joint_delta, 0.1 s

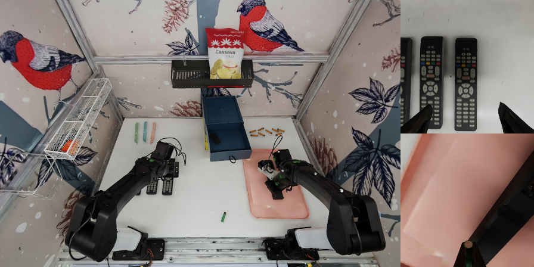R joints 6 79 44 -47 -2 -27, 240 -274 51, 14 6 -99, 53 -85 3, 9. L joints -20 78 51 -36 -9 -18, 307 218 106, 45 1 -89, 0 -100 -1, 79. Camera -116 53 880, 64 1 -77, 0 -100 -1

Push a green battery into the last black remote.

R475563584524497571491 L500500500500500500501
